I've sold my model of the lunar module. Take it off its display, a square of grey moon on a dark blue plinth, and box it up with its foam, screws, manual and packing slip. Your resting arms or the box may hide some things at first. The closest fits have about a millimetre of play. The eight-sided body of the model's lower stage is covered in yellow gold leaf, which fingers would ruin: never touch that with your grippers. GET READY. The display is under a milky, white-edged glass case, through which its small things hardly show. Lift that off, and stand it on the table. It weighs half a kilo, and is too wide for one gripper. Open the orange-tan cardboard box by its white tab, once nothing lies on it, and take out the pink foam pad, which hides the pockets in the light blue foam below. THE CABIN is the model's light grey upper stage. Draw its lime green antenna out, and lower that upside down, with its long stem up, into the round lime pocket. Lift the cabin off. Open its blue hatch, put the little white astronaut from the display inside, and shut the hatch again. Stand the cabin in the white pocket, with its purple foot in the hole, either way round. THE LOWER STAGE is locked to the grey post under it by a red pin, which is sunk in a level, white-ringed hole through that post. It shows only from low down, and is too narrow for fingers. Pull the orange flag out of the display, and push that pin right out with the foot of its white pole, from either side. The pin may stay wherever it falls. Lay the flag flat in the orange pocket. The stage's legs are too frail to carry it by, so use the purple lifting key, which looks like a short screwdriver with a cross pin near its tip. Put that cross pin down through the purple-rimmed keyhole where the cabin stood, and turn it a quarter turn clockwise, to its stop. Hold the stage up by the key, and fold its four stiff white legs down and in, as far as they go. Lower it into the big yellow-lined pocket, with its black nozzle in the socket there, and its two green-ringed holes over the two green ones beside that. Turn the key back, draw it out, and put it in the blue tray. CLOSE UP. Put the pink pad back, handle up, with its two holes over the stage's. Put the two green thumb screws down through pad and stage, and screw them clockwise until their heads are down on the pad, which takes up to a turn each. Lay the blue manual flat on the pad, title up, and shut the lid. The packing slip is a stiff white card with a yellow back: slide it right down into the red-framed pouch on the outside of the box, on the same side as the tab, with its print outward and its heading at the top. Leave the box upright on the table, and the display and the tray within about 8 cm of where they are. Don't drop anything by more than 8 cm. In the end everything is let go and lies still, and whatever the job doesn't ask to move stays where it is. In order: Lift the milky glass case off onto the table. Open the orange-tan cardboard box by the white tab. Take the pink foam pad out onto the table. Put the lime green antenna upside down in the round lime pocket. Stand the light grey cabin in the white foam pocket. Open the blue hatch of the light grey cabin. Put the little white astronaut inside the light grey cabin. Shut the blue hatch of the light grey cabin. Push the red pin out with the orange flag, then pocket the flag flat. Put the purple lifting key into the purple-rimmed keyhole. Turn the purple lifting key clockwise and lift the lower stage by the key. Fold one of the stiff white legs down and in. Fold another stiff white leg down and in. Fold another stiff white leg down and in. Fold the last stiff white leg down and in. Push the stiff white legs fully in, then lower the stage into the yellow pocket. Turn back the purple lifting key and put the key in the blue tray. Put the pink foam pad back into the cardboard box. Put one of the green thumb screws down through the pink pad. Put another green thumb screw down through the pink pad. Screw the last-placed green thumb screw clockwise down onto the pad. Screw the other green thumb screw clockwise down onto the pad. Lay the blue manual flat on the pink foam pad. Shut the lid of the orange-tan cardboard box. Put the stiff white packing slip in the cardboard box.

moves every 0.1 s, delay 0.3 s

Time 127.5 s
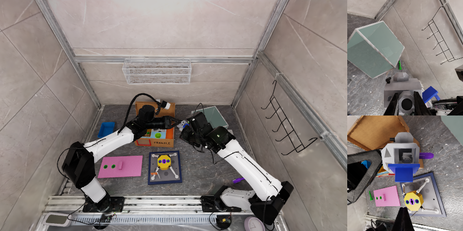C550 R513653352461576551581555479000 L511652372592528527538422450019

R506503510
R504500510
R503497508499497499500
R503496508498497499500
R504498507498497499500
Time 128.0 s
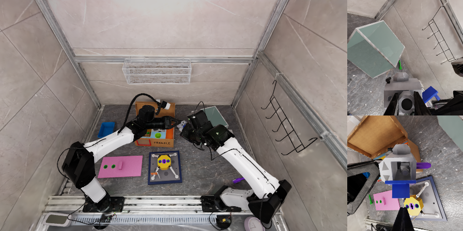C550 R515653355463576553580555477000 L511652372592528527538422450019

R504500507497496498500
R503503507497496498500
R502503508497496498500
R502504510497497498500
R502504510497497498500
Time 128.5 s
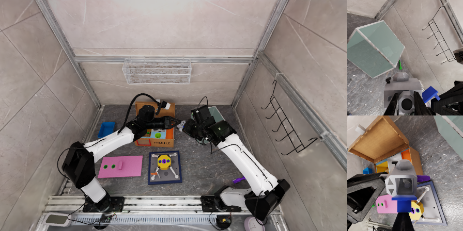C550 R517650360462575554580556478000 L511652372592528527538422450019

R501504507497497499500
R500505506498497499500
R499506506498498499500
R499506507
R498507509
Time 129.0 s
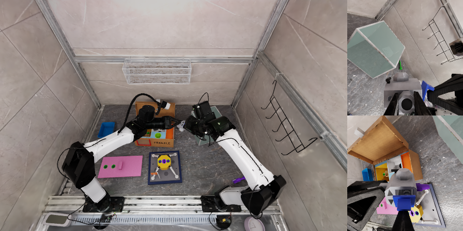C550 R518650364462576553580555478000 L511652373592528527538422450019

R497507509
R496507509
R496505507
R496504506
R497504505
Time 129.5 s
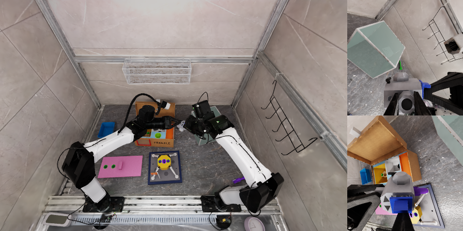C550 R518652365463577551581554477000 L511652373592528527538422450019

R497504505
R497504505
R497504505
R497503504
R499502503
R499501502 L501499498
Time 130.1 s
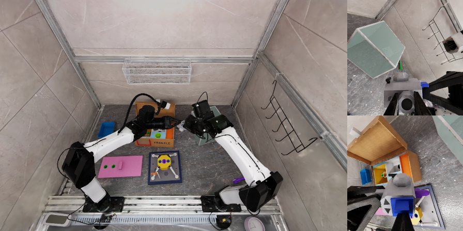C550 R518653366462577551581554478000 L511652373592528527539422450019

L501498498
L501498498
L501498498
L501498498
L501498498
L501498498
L501498498
L501498498
L501498498
L501498498
L501498498
L501498498
L501498498
L501498498
L501498498
L501498498
R503494496 L501498498
R506488492 L501498498
R508483487 L501498498
R511478483 L501498499
R514478480503497499500
R517479477505493498500
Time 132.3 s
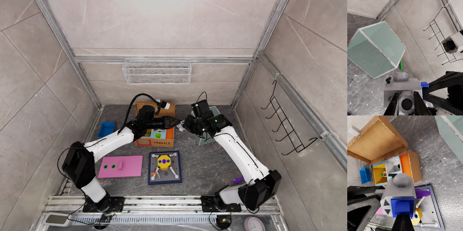C550 R517653366462578550581554478000 L510653373592528527539422450019

R523487474509486496531 L494505508499495505490
R527497471511479493531 L489510515498490510490
R527514469512471489528 L479516527498483517490
R524523471514465487510 L471522535498478524490
R522530478516461485505 L463531541497474531490
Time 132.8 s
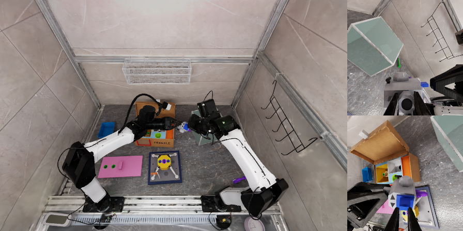C550 R523647364461574555583554487021 L511653371593530524538422450019

R520533483517458484500 L456541545496471537490
R517532486519456485500 L450551546495471541490
R514530485521455486500 L444556544495471544490
R510526483522458488500 L441554541495473545490
R505521482522460490500 L440549538497475545490
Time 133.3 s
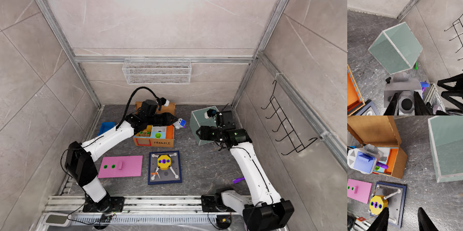C550 R537659359456573553590537524039 L506655379577551538564434461019

R501516483520465493500 L442542533498478541490
R500514485518470495500 L444538528498480537490
R498513486514475497500 L448532523499483533490
R497512486512478498500 L452527521500485529490
R494507486507484501500 L458525517500487524490
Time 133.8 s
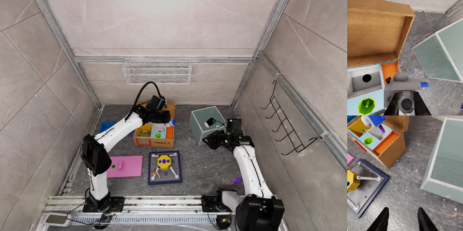C550 R546672357449570550577512563039 L494669392539578548592466480019

R492503486503489503500 L462524515501488520490
R489500486499492504500 L468527514501490516490
R489500486497494505500 L472530513502491513490
R490501485496495506500 L475536511501492511490
R490500485496496506500 L476539511501493510490
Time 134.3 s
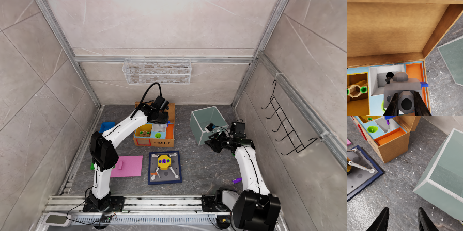C550 R549676357445566551565496576039 L486676395517585549599487489019

R491501486495497505500 L478526512503493509490
R494502487495498504500 L480515514504493508490
R496501490496499503500 L480509514504493507490
R498501494 L479509513504493507490
R499501497 L479509512503493508490
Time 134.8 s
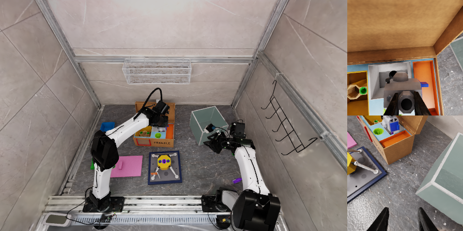C550 R547676356441565548562498579039 L485685395513587547599491490019

L478510511502493508490
L479509510502493508490
L483509507501494507490
L489508504501496505490
L495505501500498503490
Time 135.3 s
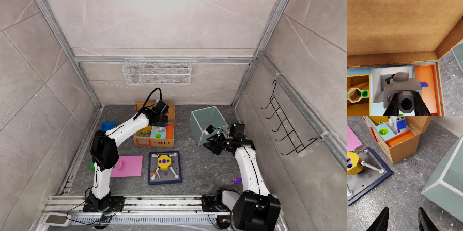C550 R546676353439565545561502580039 L483685397511586550599492492019

L498502500
hold
hold
L501498499
L501499499
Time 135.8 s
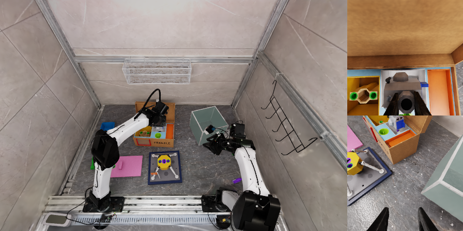C550 R546676353439565545561502580039 L479687398504586551600498496019

L501498499
L501499499
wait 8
L501501499
L500503499
L499506499500499500490
L499508499
L499509499500498500490
L500508500
L500508501
L500509502
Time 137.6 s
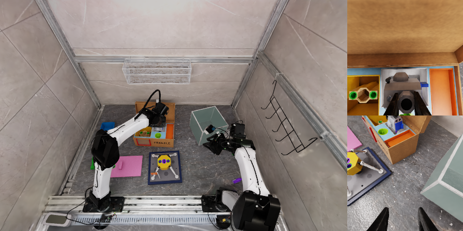C550 R546676354439565546561501579039 L479689398503586550600499497019

L500509501
L500510500
L500511500
L499510500
L500511500
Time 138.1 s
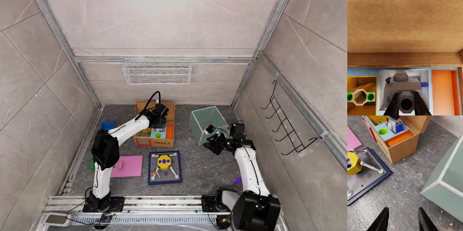C550 R546676354439565546561501579039 L479692398503586551600498498019

L500512500
L500512500
L500513500
L500513500
L500513500
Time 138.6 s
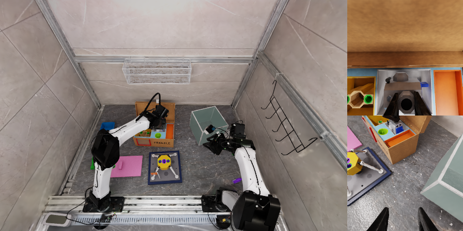C550 R546676354439565546561501579039 L479694398503586551600498498019

L500514500
L500515500
L500515500
L500516500
L500517500
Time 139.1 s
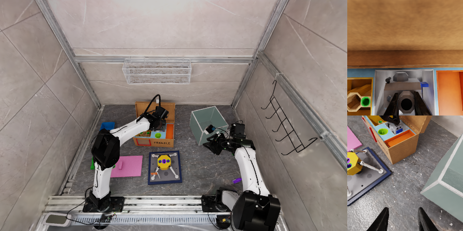C550 R546676354439565546561501579039 L479697398503586551600498498019

L500516501
L500516501
L500516501
L500516500
L500513500
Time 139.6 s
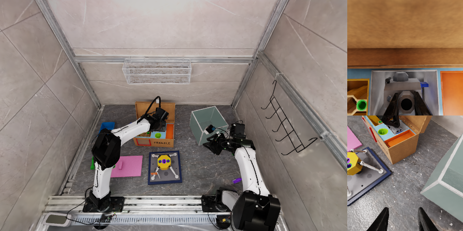C550 R546676354439565546561501579039 L479700398503586551600498498019

L500510500
L500509500
L500508500
L500508500
L500507500
